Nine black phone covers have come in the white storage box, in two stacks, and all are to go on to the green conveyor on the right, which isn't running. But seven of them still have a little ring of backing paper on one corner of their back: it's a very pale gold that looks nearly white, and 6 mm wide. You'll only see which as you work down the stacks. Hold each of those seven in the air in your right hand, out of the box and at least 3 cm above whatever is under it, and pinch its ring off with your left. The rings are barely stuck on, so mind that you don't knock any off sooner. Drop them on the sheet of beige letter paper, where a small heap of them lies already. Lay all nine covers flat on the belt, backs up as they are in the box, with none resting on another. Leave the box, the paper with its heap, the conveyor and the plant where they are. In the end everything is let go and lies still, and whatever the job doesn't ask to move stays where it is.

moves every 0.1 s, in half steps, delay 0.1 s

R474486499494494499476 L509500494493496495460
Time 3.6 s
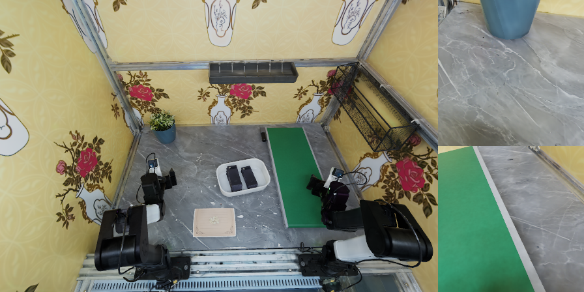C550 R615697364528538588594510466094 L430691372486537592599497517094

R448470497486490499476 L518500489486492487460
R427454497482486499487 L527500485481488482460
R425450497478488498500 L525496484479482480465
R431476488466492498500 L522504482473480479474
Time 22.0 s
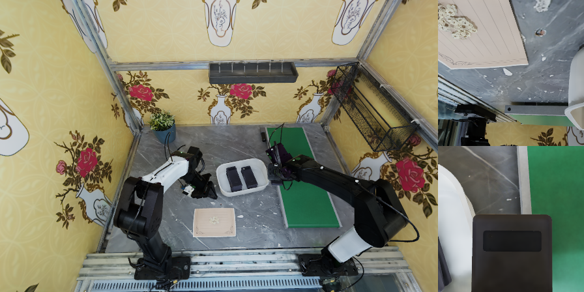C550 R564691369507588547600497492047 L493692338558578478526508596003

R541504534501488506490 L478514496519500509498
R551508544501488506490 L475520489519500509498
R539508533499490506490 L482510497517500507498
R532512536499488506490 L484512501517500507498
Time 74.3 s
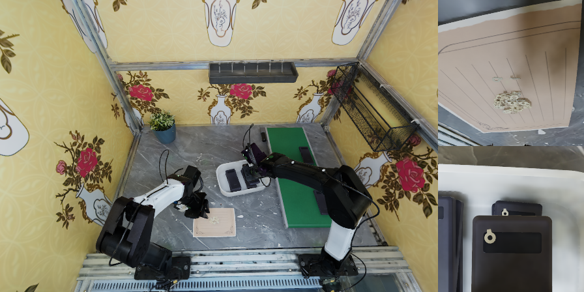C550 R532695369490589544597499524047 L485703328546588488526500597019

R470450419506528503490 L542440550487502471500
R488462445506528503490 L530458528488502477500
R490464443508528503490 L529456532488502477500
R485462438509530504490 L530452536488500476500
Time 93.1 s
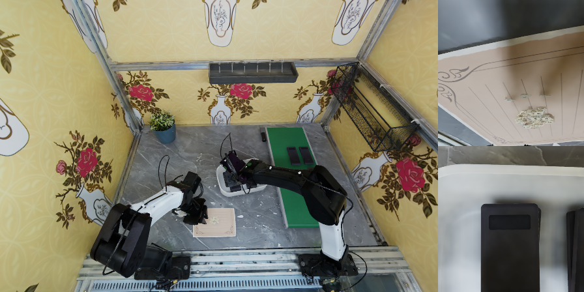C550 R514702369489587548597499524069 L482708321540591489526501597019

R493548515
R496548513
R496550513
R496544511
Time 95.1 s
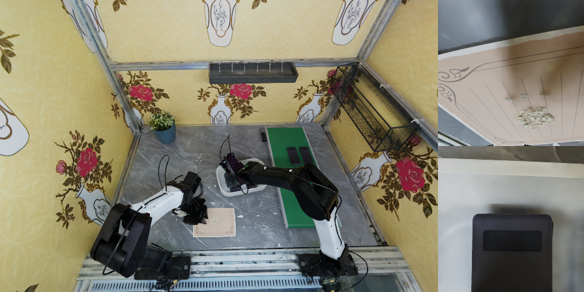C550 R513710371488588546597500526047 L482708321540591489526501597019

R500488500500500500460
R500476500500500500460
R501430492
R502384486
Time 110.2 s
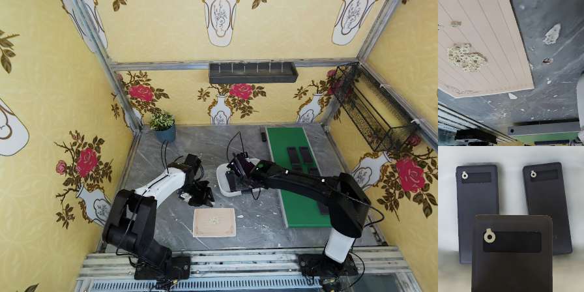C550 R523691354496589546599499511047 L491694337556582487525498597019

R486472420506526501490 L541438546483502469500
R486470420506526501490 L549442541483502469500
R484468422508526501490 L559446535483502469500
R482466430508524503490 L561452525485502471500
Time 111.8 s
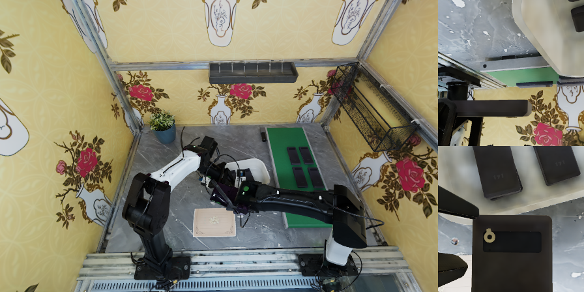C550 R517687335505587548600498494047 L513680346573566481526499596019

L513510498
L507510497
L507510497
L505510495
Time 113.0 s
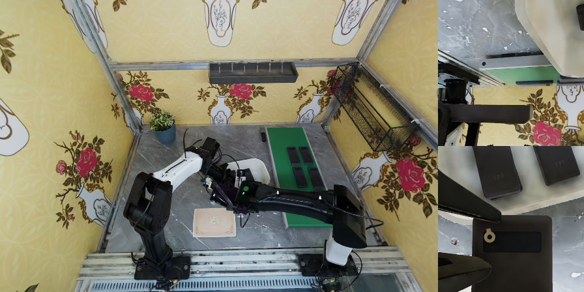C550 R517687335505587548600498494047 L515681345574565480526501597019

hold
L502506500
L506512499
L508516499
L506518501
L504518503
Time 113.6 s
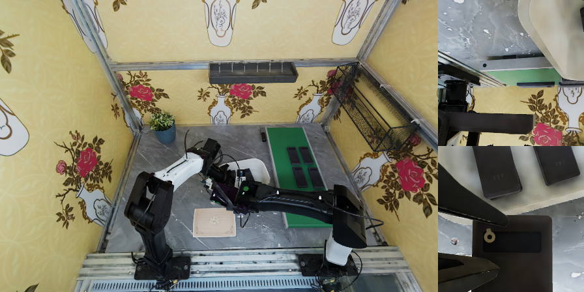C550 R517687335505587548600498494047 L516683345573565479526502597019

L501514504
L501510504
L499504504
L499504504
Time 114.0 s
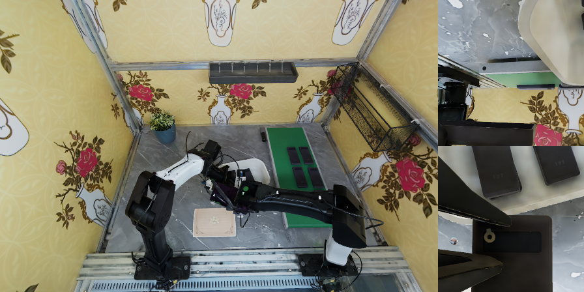C550 R517687335505587548600498494047 L516684345574564479526502597019

L500504502
L500504502
L500504502
L500504502
L498504502
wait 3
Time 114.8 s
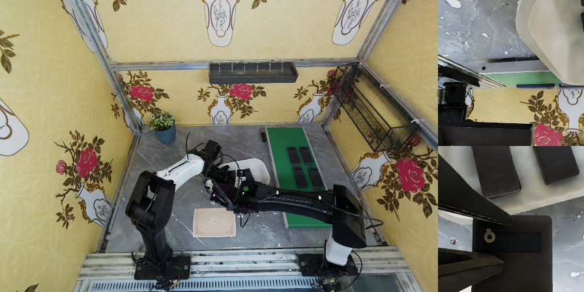C550 R518687335505588548600498494047 L516684345574564479526501597019

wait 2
L498502502502500502480
L498502502502500502480
L498502500500500502494
hold
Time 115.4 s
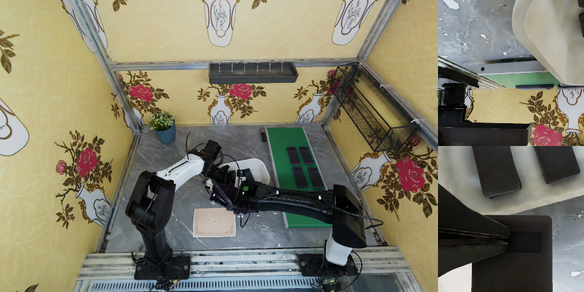C550 R517688334505588548600498494047 L516684345574564480526501597003

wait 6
L494484501
L489470502
R530502503 L465472502499500504498
R562506505502498500490 L443476502501502504498
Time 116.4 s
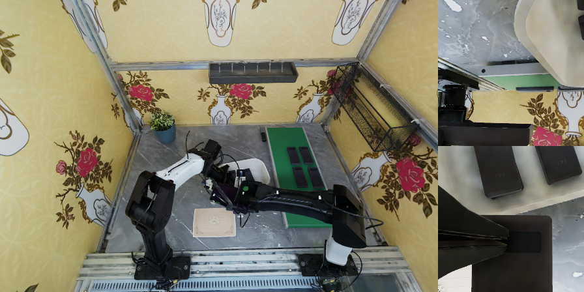C550 R517687335503588548600499494047 L515684345572566480526501597003

R589510504 L429480501503502507498
R603508506 L424486490504502509498
R592504510 L430490481508504510498
R586508509500496502490 L433490476510506510498
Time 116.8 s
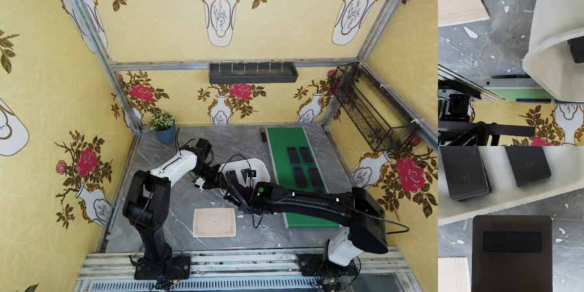C550 R531688336504587549600499494047 L503686346567572480524505597003

R586514505498494500490 L440502461510504512498
R587516503496492501490 L448512452512504512498
R583516501496492501490 L455520447512504514498
R581518500494492501490 L464522451514502513498
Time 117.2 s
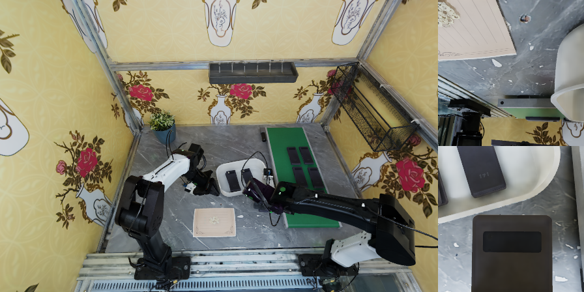C550 R547689338505586550600498493047 L494691338559578479526507596003

R579518500494490501490 L471526460516502511498
R580520498493490503490 L475528461516500511498
R580522496493490503490 L478530462516500511498
R578520496493488503490 L482530462518500511498
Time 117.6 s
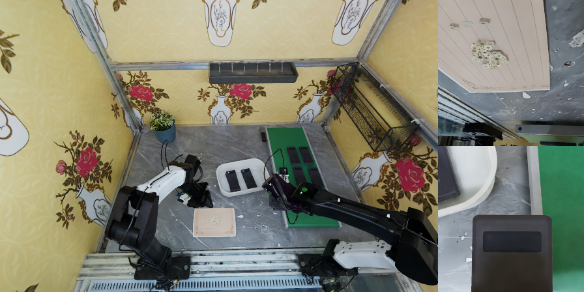C550 R562690339505586550600498493047 L488698329551584480526507596003

R574522497493486503490 L484530463518500511498
R574522497493486503490 L484532463516500513498
R571524499495484503490 L484534465516498513498
R567524498495484503490 L484534465516498513498
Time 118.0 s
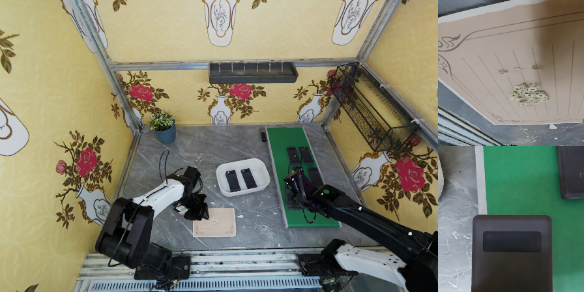C550 R577692340506587550600497492047 L484705320542589482527506596003

R565528500495482505490 L491518482513496506498
R561530501495480505490 L500502502512496500498
R553530501497480506490 L507490518511496496498
R526524501499478508490 L510490514509498494498
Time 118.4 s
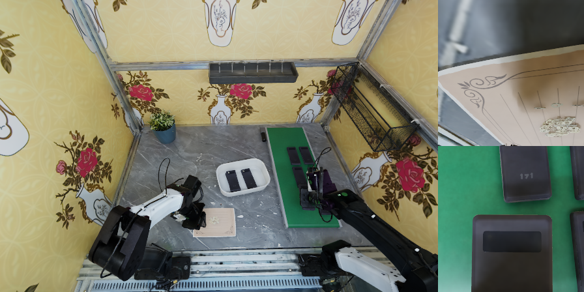C550 R592695340508588547599496491047 L481709317537592485527505596003

R504532501501478508490 L510488510507498493498
R491538503501480508490 L511488508507498493498
R488544500501484508490 L509488506505498493498
R489540502503490509490 L508492501
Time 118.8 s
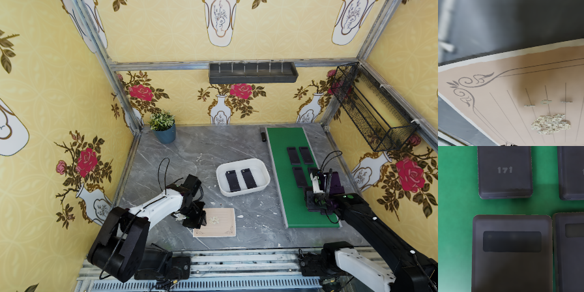C550 R595699340505588547600496497047 L482708318539592489526501597003

R491534504503492509490 L504496499
R491530504503494509490 L503500496
R491526504503494509490
R491526503503494509490
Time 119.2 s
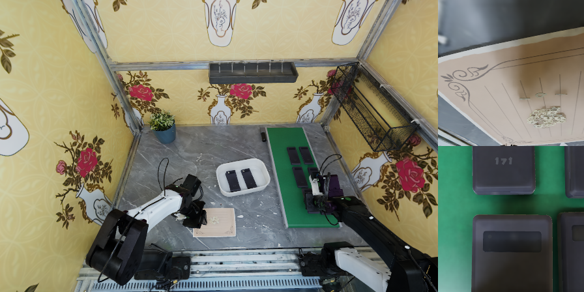C550 R596703341505588548600496498047 L482708318540591489526501597003

R492528501500494510490
R490526500500494510490
R488520500500494510490
R486516499501494508490
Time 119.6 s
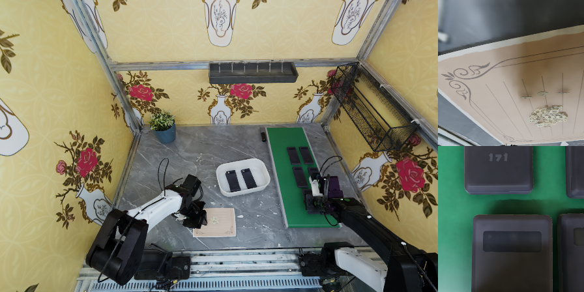C550 R596705341504588548600496498047 L483708318541591489526501597003

R486512498501496508490
R487514496499496508490
R487514494499496508490
R489514494499496508490
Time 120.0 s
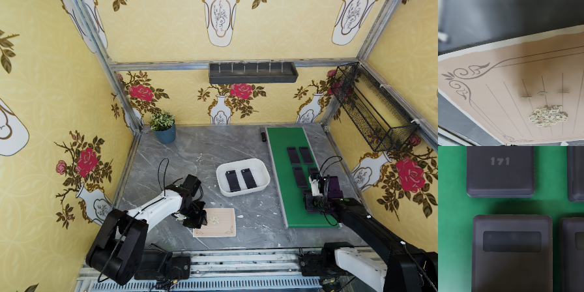C550 R596705341504587549600496498047 L483708318541591489526501597003

R489512494499496508490
R490506498499498506490
R496502501
hold
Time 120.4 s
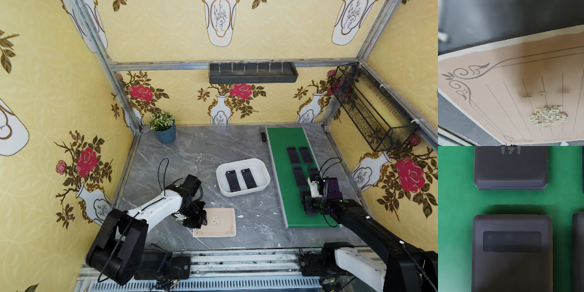C550 R595707341500588548600499500047 L483708318541591489526501597003

hold
hold
hold
R500500500500500500515 L500500500500500502518
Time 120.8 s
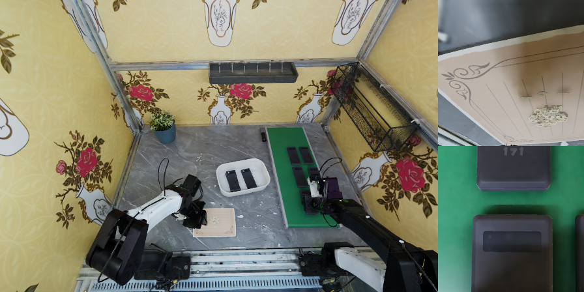C550 R595707341500588548600500500047 L483708318541591489526501597003

R500500498500500500515 L500500500500500502518
R500500498500500500514 L500500500500500502513
hold
hold
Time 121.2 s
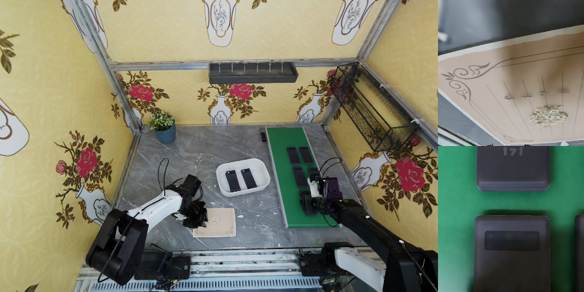C550 R595707341500588548600500500061 L483708318541591489526501597019

hold
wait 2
R500480500
R500460500
R489432504
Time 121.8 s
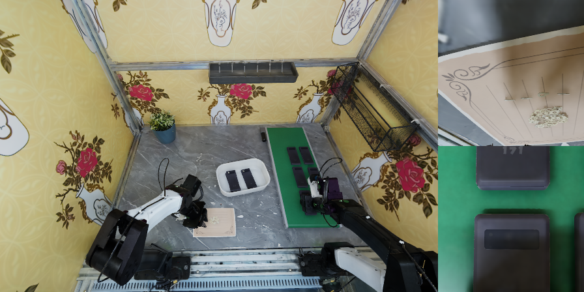C550 R595706340500588548600500500061 L482708318540591489526501597019

R480410511
R476414508500498500500
R455446504496498499500
R438476503492498497500
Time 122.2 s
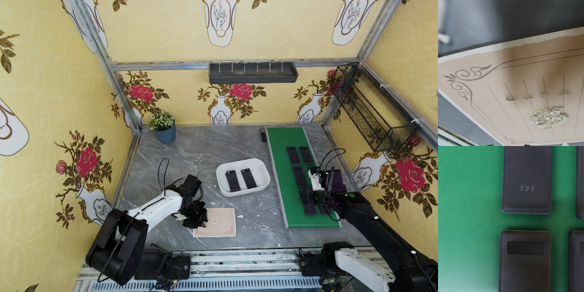C550 R591694343498586551600501503061 L482708318540591489526501597019

R424490507492500497500
R426492517496504497500
R428486528502508498500
R425484533504508499500
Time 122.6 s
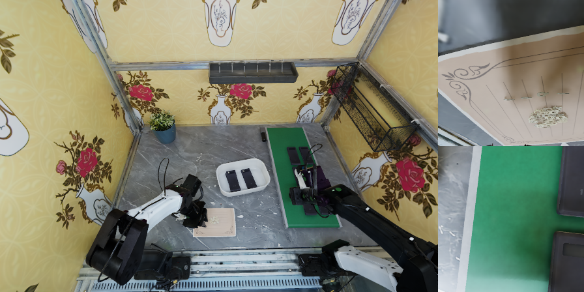C550 R576694343495589545599500511061 L482708318540591489526501597019

R420482536506506499500
R418480540508506501500
R418480540508506501500
R416482540508506501500
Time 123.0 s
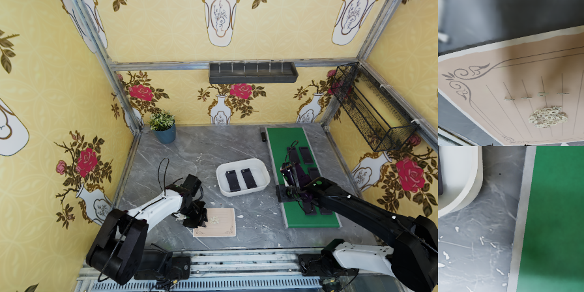C550 R563693347494589544599500514061 L482708318540591489526501597019

R414484537508504499500
R414486537508502499500
R414486537508502499500
R412486537508502501500
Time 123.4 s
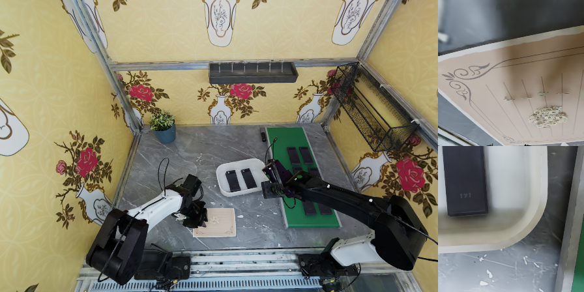C550 R549693351493589544599500517061 L482708318540591489526501597019

R410488535508502501500
R411488533506500499500
R411490533506500499500
R419492530
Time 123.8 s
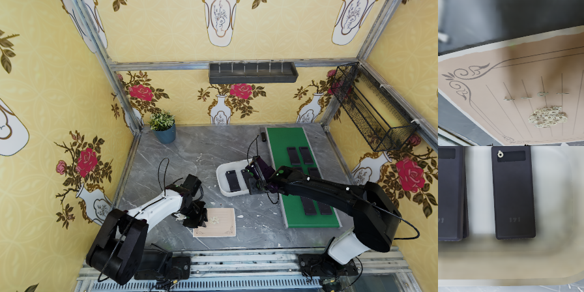C550 R534692355490588546598501520061 L482708318540591489526501597019

R445496521505502497500
R457498515503502494500
R463498512503502494500
R461498513503502494500
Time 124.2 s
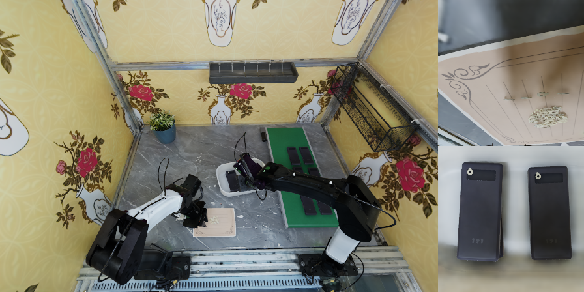C550 R525691358488588546598502522061 L482708318540591489526501597019

R465500512
R474502510501502494500
R478502508501502494500
R481502507503502494500
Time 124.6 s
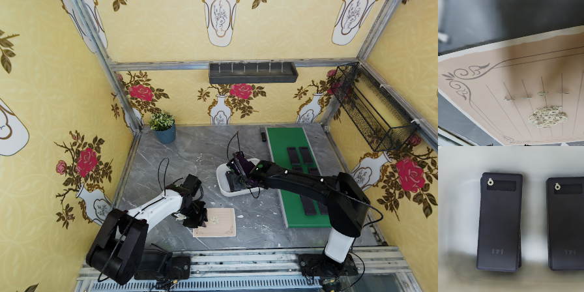C550 R520691359488588546597502523061 L482708318540591489526501597019

R481502507503502494500
R481502507503502494500
R480500509503502494500
R486500508503504494500
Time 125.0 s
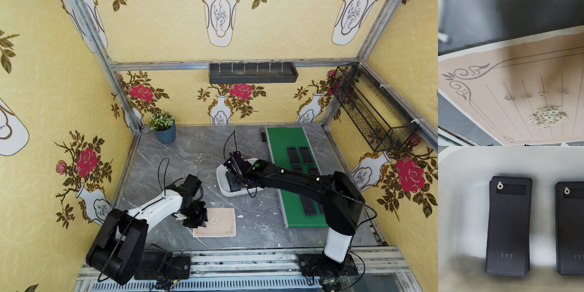C550 R517691360487588546597501524061 L482708318540591489526501597019

R491502504503504494500
R497502504503504494500
R499504504501504494500
R497504504501504494500
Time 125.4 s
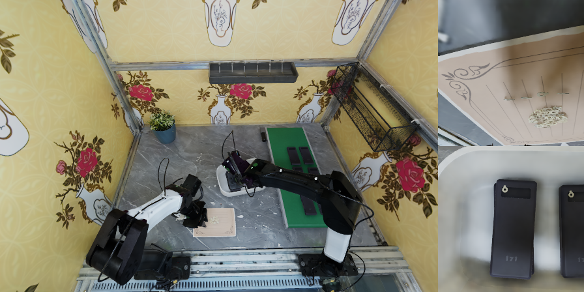C550 R516691360487588546597501524061 L482708318540591489526501597019

R497504504503504494500
R498502502
hold
hold
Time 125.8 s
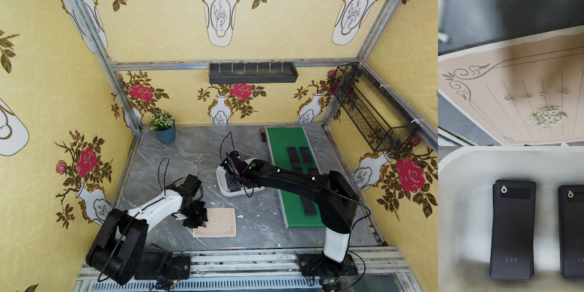C550 R516692360490588547597499523061 L482708318540591489526501597019

hold
hold
hold
hold
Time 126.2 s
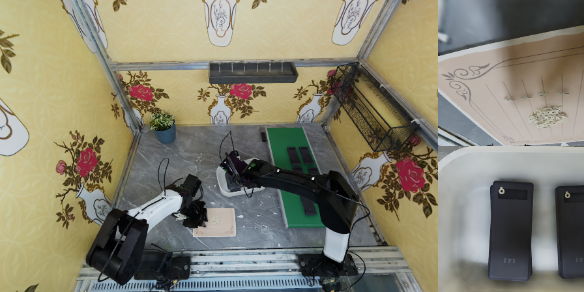C550 R516691360491588547598498522061 L482708318540591489526501597019

R497524518500502502508
R494550535500506502508
R489566549500508502505
R490556545500508502500
R491540541503506507500
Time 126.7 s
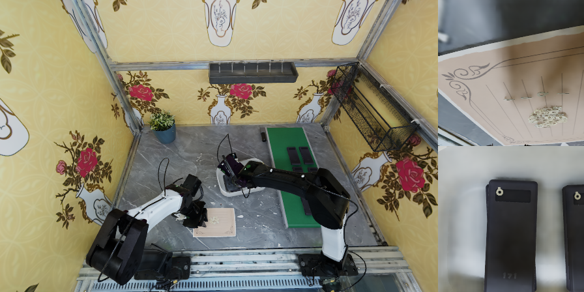C550 R515700363494589546598496520069 L482708318540591489526501597019

R488528534504504509500
R488526532504502509500
R493530527503500505500
R494528523
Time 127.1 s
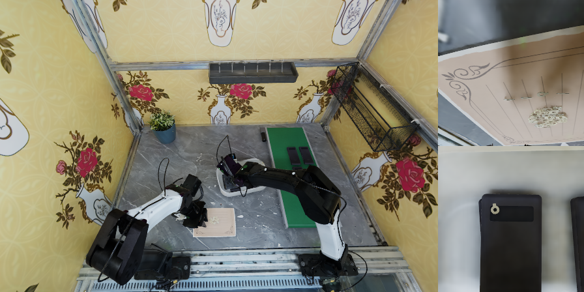C550 R514707368494588546598497518069 L482708318540591489526501597019

R494522519
R495518517
R497516516
R498516514
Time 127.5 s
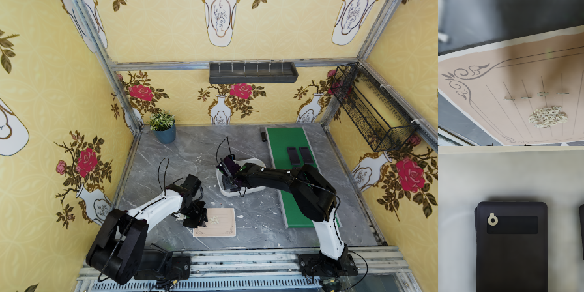C550 R514710369494588547598498517069 L482708318540591489526501597019

R498518514
R500516512
R500512510
R501506508
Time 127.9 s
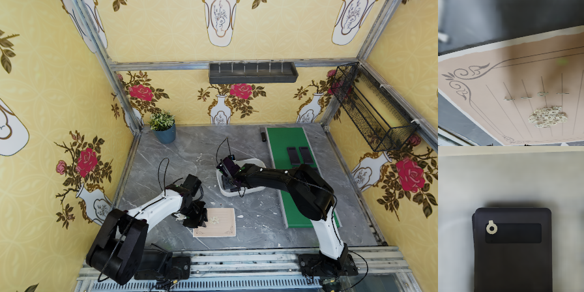C550 R513712370494588547599498517069 L482708318540591489526501597019

R501502506
R501502504
R502504502
R500504500
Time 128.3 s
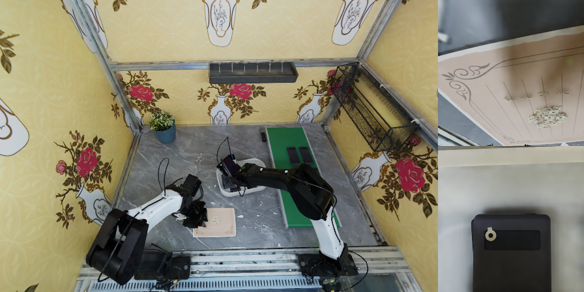C550 R513712371493587548598498517069 L482708318540591489526501597019

R501506496
R501506496
R503506496
R503506496
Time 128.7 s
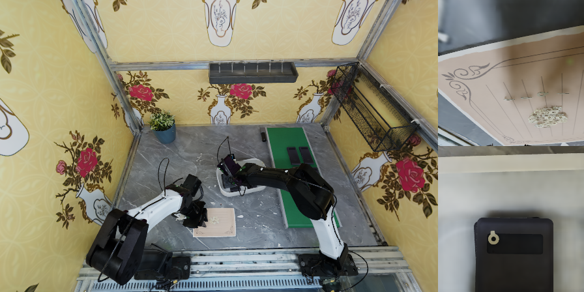C550 R513712372492587548598499519069 L482708318540591489526501597019

R505504497
R502504498
hold
hold
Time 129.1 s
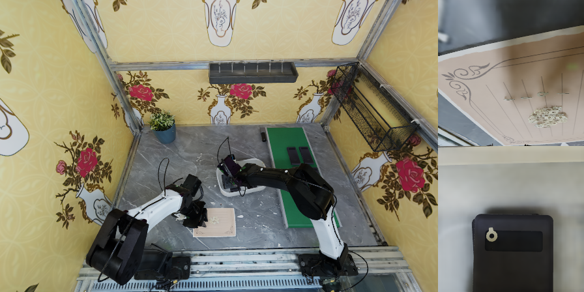C550 R513712371492588547598499519069 L482708318540591489526501597019

hold
R502500500500502500460
R502500500500502500460
R502500500500502500460
R502500500500502500460
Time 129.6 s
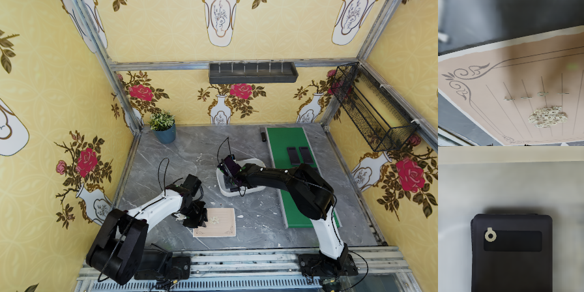C550 R513712371492588547598499519047 L482708318540591489526501597019

R502488500500502500460
R502476500500502500460
R503446496
R503416492
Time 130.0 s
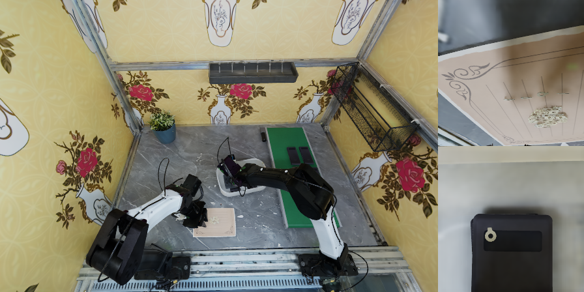C550 R514712371493588547598498519047 L482708318540591489526501597019

R501394492
R499358482505502507490 L517472531496500487500
R497338471507504507490 L535444563494500475500
R502366445507510507490 L547428580494500468500
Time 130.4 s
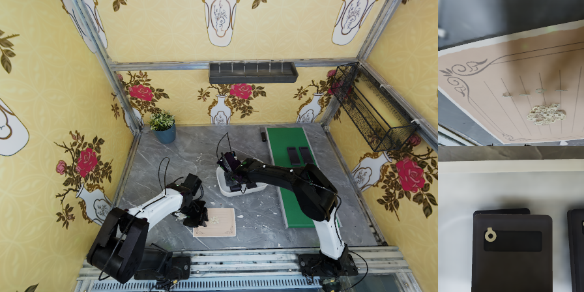C550 R515700369495589545598497518047 L485705322543589487525502597019

R504404423505514505490 L544430571494502466500
R511446406502518500490 L538438549489504470500
R517470428502516498490 L524460525488502477500
R522476435504520499490 L524458527488502477500
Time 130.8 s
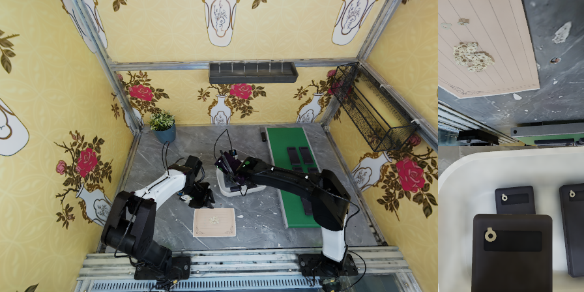C550 R513692357495589545599498514047 L492695335555582487526498597019

R522470433506522501490 L527452533488502476500
R520462422508524503490 L532442548489500472500
R513458439509518506490 L524456537492500476500
R515460438509520506490 L534458528490500476500
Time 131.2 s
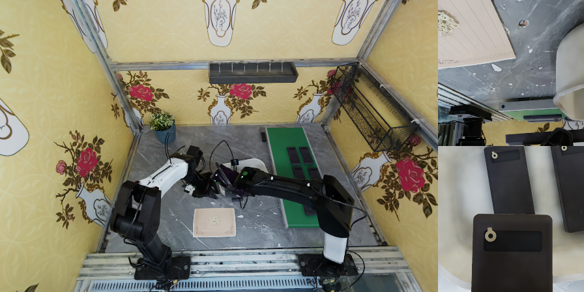C550 R514692346500589545600497507047 L496687342564576484526498597019

R520464434508524503490 L544458526486500475500
R524468425508524503490 L552452536489500474500
R519468438508518503490 L542462526490500478500
R520468467508514503490 L544478502490500486500
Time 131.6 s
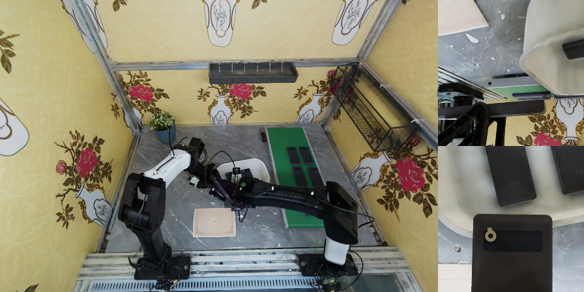C550 R515691337502589545600497500047 L501683348570569482526498597019

R519468493508512503490 L545490486489500492500
R516470503508508501490 L548496484491498494500
R514470502508506501490 L542498493495496495500
R514470502508504501490 L533500500497496493500
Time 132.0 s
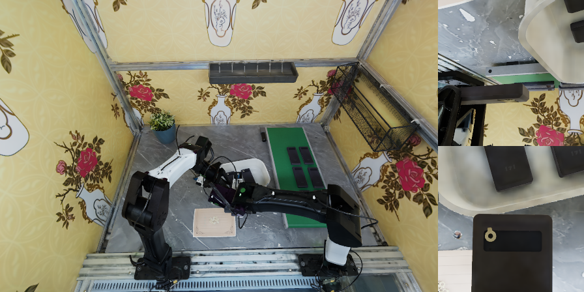C550 R515691334503589545600498497047 L509681346572567479528501596019

R512470502508504501490 L526500501497496495500
R510472502508502501490 L523502498497496495500
R508480503 L521502496
R504492503 L521504496
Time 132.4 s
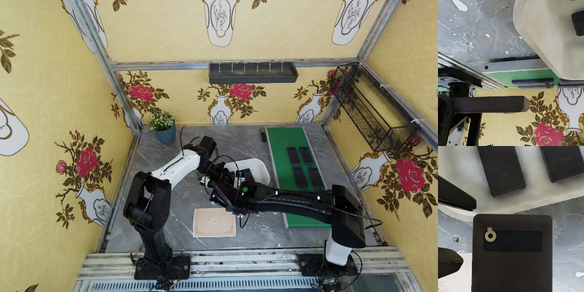C550 R517687334503587548600499495047 L512680346572566480527500596019

L521504496
L515504497
L509504497
L502504498
